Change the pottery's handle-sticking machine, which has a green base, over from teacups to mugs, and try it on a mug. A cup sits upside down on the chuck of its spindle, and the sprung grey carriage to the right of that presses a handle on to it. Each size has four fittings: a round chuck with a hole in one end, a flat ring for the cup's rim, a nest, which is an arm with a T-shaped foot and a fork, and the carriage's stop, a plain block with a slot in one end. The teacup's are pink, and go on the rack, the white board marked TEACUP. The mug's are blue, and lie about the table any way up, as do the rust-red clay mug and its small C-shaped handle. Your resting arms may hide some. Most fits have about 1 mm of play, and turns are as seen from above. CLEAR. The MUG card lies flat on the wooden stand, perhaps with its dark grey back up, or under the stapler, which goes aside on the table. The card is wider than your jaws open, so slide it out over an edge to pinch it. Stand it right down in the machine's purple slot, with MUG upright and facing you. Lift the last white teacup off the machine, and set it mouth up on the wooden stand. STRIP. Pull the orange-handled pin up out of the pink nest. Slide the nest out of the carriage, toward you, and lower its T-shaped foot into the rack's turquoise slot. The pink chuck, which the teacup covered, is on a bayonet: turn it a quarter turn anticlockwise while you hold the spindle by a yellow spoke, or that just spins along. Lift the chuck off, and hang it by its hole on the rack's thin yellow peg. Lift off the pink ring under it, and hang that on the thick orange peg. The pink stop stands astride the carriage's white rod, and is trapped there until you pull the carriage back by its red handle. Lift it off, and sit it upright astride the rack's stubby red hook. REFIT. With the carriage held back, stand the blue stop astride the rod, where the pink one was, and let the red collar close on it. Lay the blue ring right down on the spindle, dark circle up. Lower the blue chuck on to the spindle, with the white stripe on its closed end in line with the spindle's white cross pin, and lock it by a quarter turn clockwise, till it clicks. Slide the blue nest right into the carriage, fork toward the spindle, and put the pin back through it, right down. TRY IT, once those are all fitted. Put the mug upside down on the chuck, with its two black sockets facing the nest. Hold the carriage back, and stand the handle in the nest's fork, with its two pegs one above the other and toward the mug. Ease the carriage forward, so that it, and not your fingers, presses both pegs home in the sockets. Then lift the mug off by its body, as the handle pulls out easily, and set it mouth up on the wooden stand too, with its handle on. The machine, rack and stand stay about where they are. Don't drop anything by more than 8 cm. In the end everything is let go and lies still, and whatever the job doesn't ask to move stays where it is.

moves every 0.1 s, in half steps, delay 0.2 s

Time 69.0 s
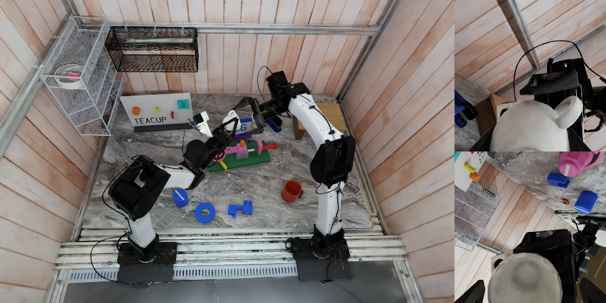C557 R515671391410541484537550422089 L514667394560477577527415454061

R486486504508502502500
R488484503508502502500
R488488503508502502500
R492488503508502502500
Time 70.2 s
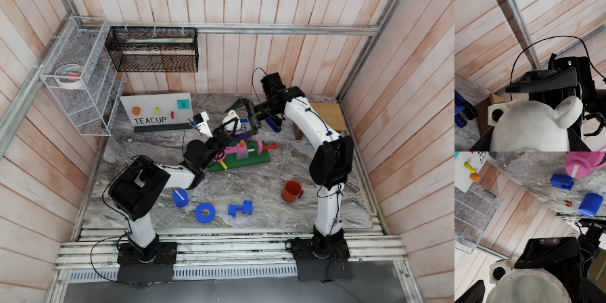C557 R511671391410541486536553423089 L514667394560477577527415454061

R499506503
R501508502
R501506502
R501504502
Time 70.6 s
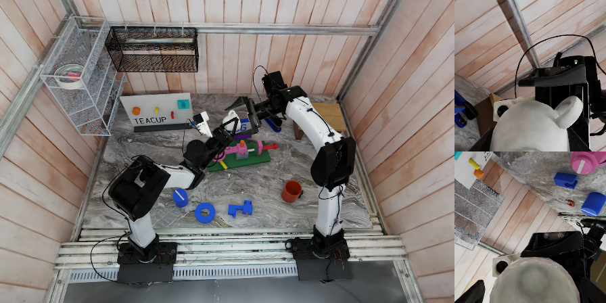C557 R511670391410541486536554424089 L514667394560477577527415454061

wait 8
R498502501499500498495
R498502501499498498495
R500502500499500498491
R499502503500500500491
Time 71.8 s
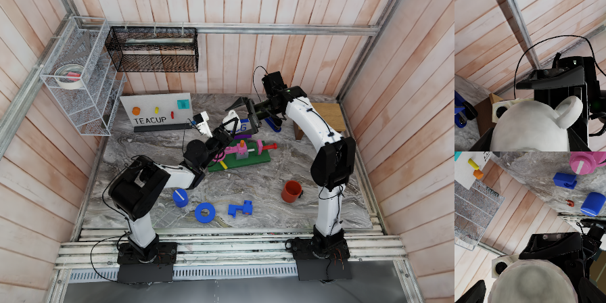C557 R511670390410541486536553423085 L514667394560477577527415454061

R499508503500500500491
R499508503500500500491
R499508503500500500491
R499508503500500500491
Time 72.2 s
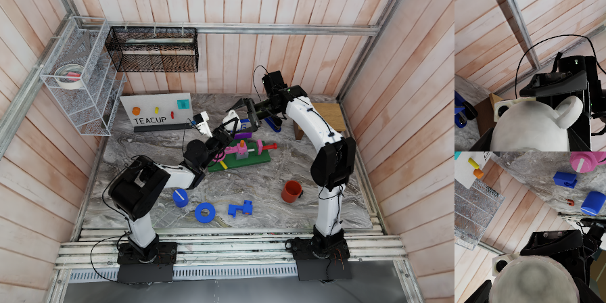C557 R511670390410541486536553423073 L514667394560477577527415454061

R499508503500500500491
R498508501499500498491
R498506501500498500491
R498504501502498499491
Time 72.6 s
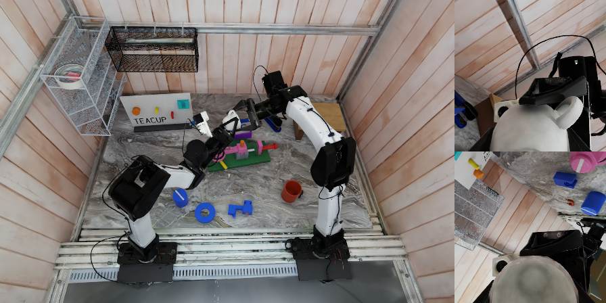C557 R511670390410541486536553423063 L514667394560477577527416454061

R498504501502498499495
R498502501502498499495
R498500501502500499495 L499494498
R498500501502500499506 L499494498
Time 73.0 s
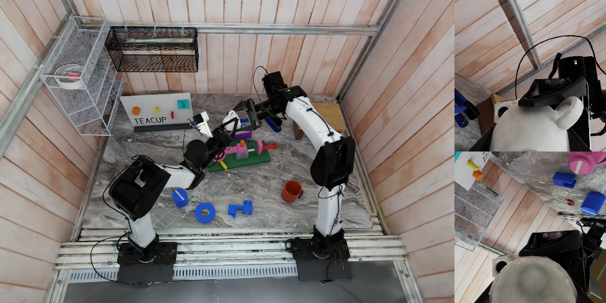C557 R511671391410541486536552423062 L514668395560478577527415454061

R500498500 L499494498
L499494498
L499494498
L499494498
L499494498
L499494498
L499494498
L499494498
L499494498
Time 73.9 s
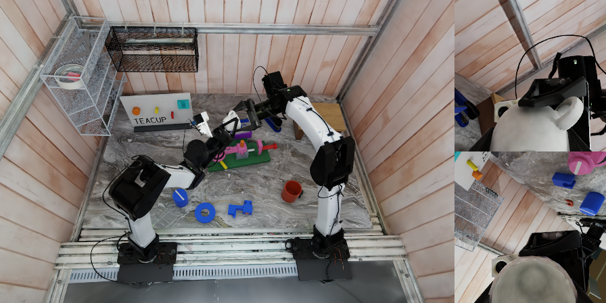C557 R511671391410541486536552423062 L514668395560478577527415454061

L499496498
L499496498
L499496498
L501496497
L501496497
L499496498
L499496498
L499496498
L499496498
L499496498
L499496498
L499496498
L499496498
L499496498
L499496498502500499517
L499496498502500499517
L499498498500500500511
R501498497 L499508503
R501498497 L499508503
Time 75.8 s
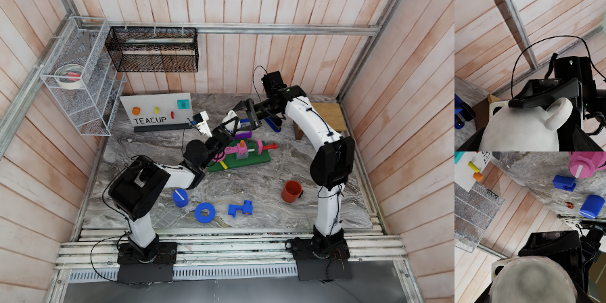C557 R511671391410542487536553424062 L514667394560476576526416453077

R501498497 L499508503
R501498497 L488506486501498502500
R501498497 L477504472503498501500
R512502504506500498500 L462514453
R526506514513500491500 L455522446501500502500
R544522534528504481500 L458530451499500503500
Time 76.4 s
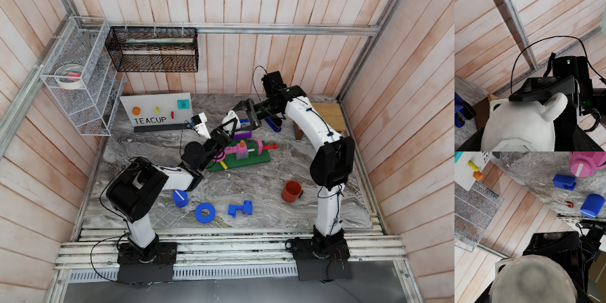C557 R511671391410542486536553424062 L512667392560475576525416453077

R557534554542506473500 L466534460496500505500
R578548578552508463500 L482538480493498507500
R595556593560508453500 L492540496491498508500
R612560601564506444500 L499538506491498508500
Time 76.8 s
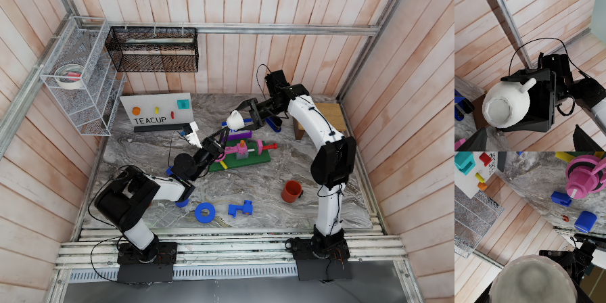C557 R516674395414550494540560430062 L506666382560472575523417450077

R625560602563504439500 L500540507489498509500
R638556596559502433500 L500542507489498509500
R644550592556498429500 L501542509489498509500
R650542583550496424500 L501540509489498509500
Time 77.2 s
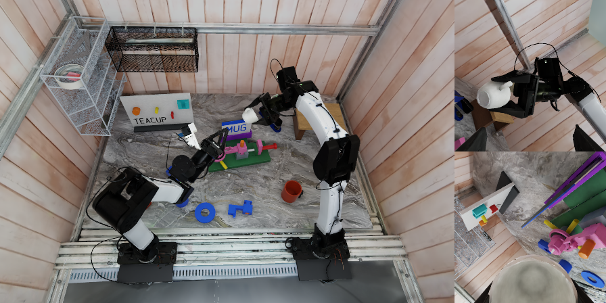C557 R532683410429569515553566447062 L505666381560471574523417449077

R656536577547494422500 L501534509491498508500
R664528567538492420500 L501532509491498508500
R669524561532492417500 L502524506494498506500
R672516554524492417500 L501514504
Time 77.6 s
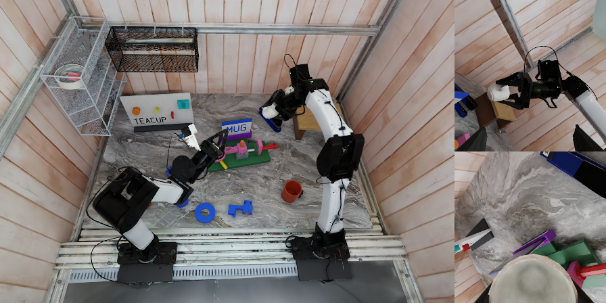C557 R557691423459584535577552464062 L505669382560475576525416452077

R672512543519492416500 L499506503
R662504532513494425500
R652498527509496430500 L498496501
R623494527509498444500 L498496501
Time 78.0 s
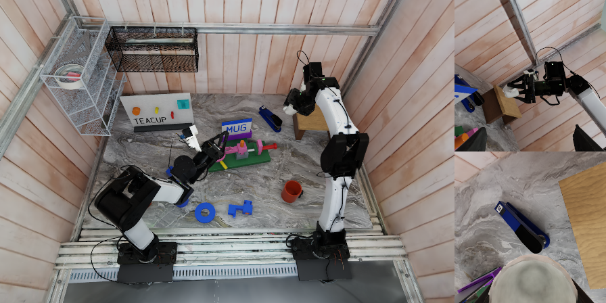C557 R581694430490590543593524471062 L506671382561477576527416454077

R600494528510500457500 L500496500
R562512514506500472500 L500496500
R537534505500500481500 L500496500
R519534497497500488500 L500496500
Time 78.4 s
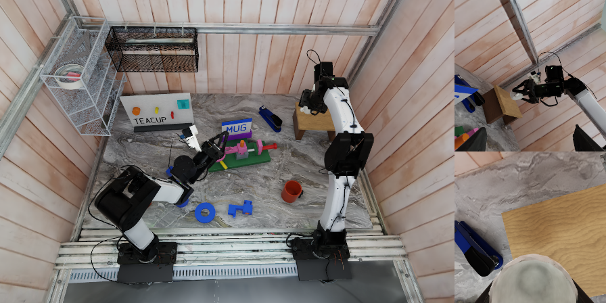C557 R596694432508589545596506472062 L506671382561477576527416453077

R513512498500500493500 L500496500
R512490507506502494500 L500496500
R511486509508502495500 L500494500
R512488507506502494500 L500494500
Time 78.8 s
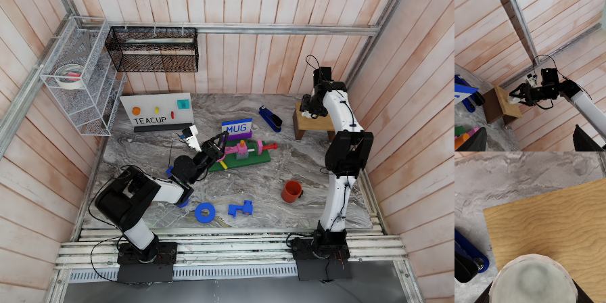C557 R598700431511590542596501473062 L506672382561478576527416454077

R512490504506502494500 L499494498
R508490502505502497500 L500494500
R506492501 L500496500
R503486501 L500496500
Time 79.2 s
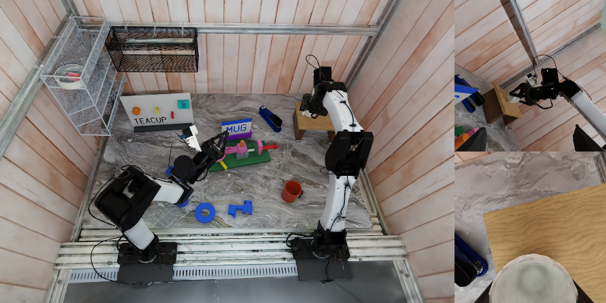C557 R599700432513589543596499473062 L506671382561477576527416453077

R503482501
R502484499
R502484499
R502486499
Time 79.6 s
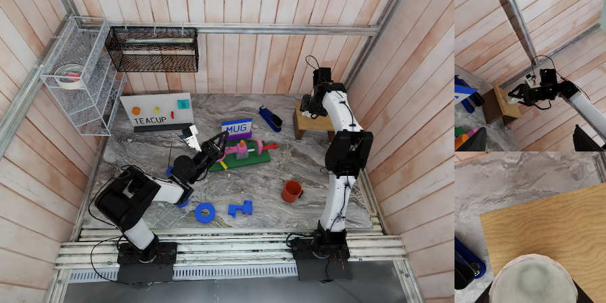C557 R599701432514589543596499473062 L506671382561477576527416453077

R502488499
R502494499
hold
hold
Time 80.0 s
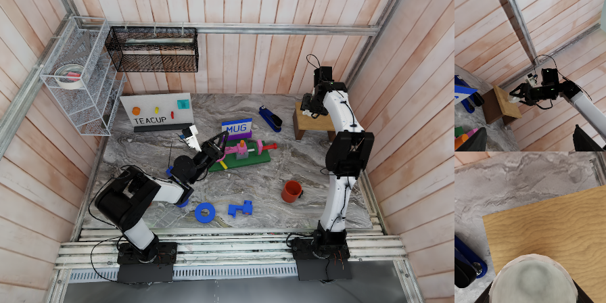C557 R599699432514588545596499472062 L506671382561477576527416453077

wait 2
R498512501
R498518501502500499500
R498522501
R498522501504500499500
R499514506506500498500
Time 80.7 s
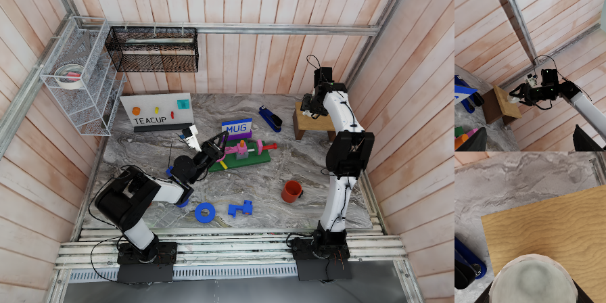C557 R599701431514589544596499472062 L506671382561477576527416453077

R499504506507502500500
R498502508507500500500
R499510506
R499510503
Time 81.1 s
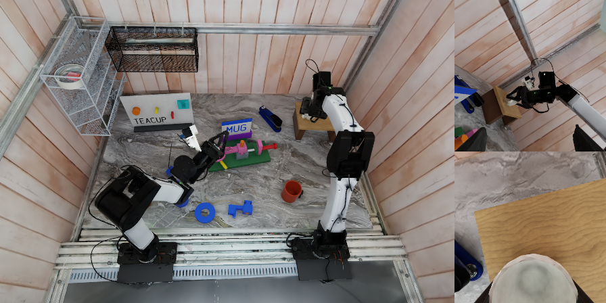C557 R599703431514588546596499472062 L506671382561477576527416453077

R499508503
R499506503
R498506501
R498508501
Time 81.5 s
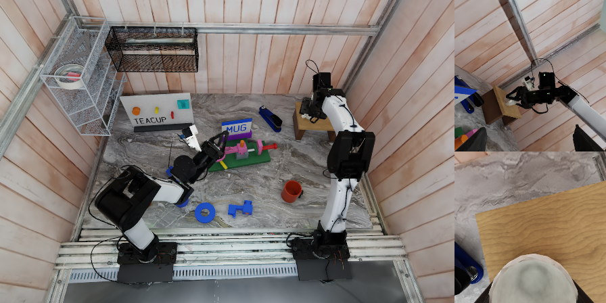C557 R599704432514587547596500472062 L506671382561477576527416453077

R500506500
R499506498
R499506498
R499506498
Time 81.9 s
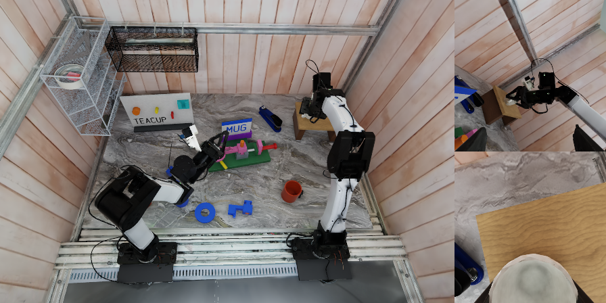C557 R599704432514587548596500472062 L506671382561477576527416453077

R499506498
R499506498
R499506498
R499506498
R499506498
R499506498
R499506498
R499506498
R499506498
R501506497
R502506499
R502504499
R499504498
R499504498
R499504498
R501504497
R500504500
R499504498497500499515
R499504498497500499515
R502504499497502499510
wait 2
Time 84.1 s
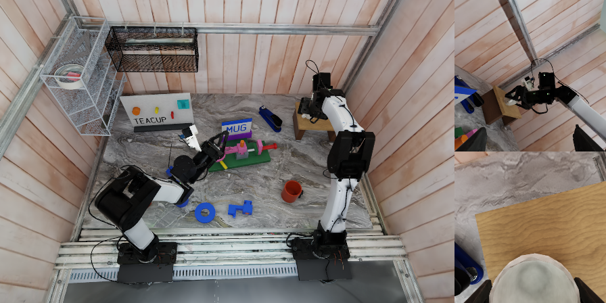C557 R599704432514587547596500472075 L506671382561477576527416453077

hold
R499490491498502501500 L502536518495486525495
R497478478496502501500 L505572537490472547495
R493454471 L521602546489464574491
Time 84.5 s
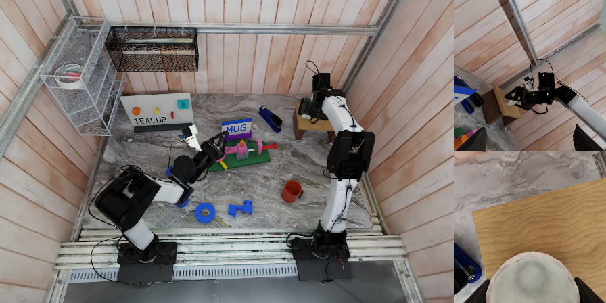C557 R600705431514588546596499472076 L506671383560477576527416453076

R491432468503500501500 L532622546487462590491
R491414475510500501500 L540636536487466607491
R488404479514500500500 L536644529489470618491
R488414486514500500500 L530634516491476621491
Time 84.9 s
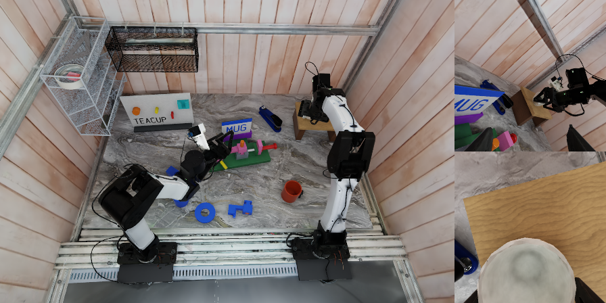C557 R600704427514590541596498471076 L511680389553494585555427460065

R490430492513500501500 L527624504493480620491
R491448494510500501500 L520606494494486607491
R492458496510500501500 L517590489496492596491
R492458496510498501500 L509572489497494576491
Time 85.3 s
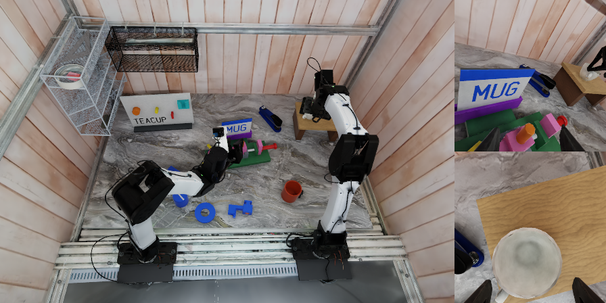C557 R599698426515589543596498471076 L522696391540522589589468468050

R493456497510498501500 L507554488498496559491
R493460497510498501500 L499540491498498540492
R494472499507498500500 L494532494498498526495
R496488501 L491528497498498518500
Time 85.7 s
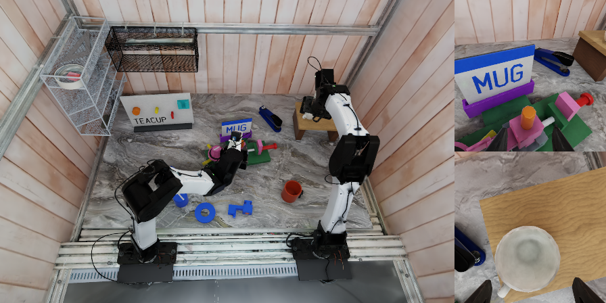C557 R599696425515588545596499471076 L525702390532532589595492468039

L493524497497498514500
R499508503 L495522496498498511500
R501508502 L495522496498498511500
R501508502 L496518498498498508500
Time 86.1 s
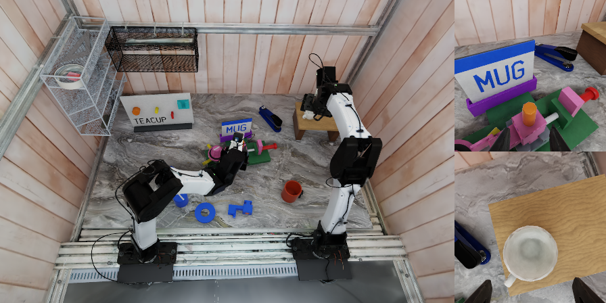C557 R598692425514587547596500472076 L525703390530534589595498468036

R501508502 L498512497
R501508502 L501506497
R501508502
R499508503
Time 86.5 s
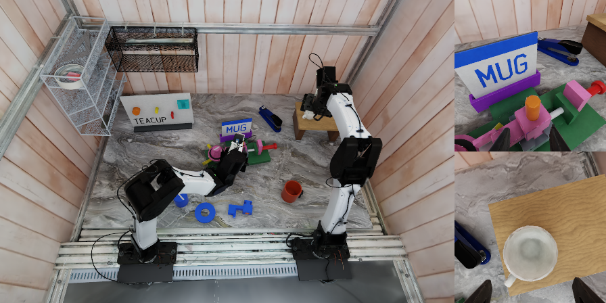C557 R598692425514587547596500472076 L524705390528535589595501469036

R501508502
R501508502
R500508500
R500508500
R500508500
R500506500
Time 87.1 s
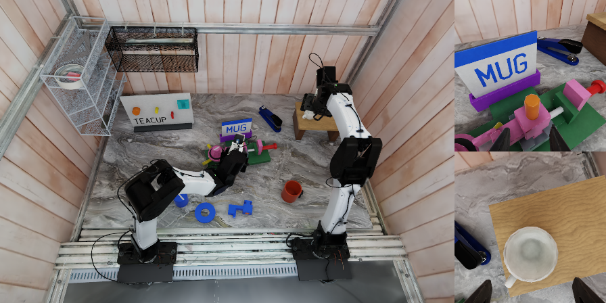C557 R598692425514587548596500472076 L524705389528535589595502469036

R500506500
R500506500
R500506500
R500506500
R500506500
R500504500
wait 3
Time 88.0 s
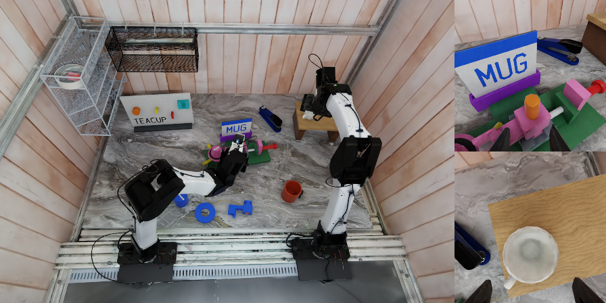C557 R598693425514587547596500472076 L524705389528535589595502469036

hold
L505504511
L509508521498500497500
L510508527
L512500521
L507496522
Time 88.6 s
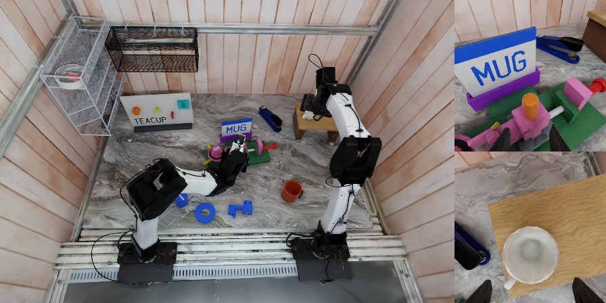C557 R598693425514587547596500472076 L525707390528536589595502469036

L506496520
L507498522
L506496520
L509496521
